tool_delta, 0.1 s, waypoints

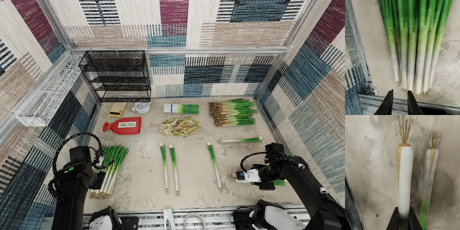R 369 750 204, -13 99 2, 3 -2 100, 13. L -350 689 194, -26 95 18, 96 28 -9, 21. Camera 798, -1 78 63, 100 1 0

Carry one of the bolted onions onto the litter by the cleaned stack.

R601584472479500497498 L500500500499500499501
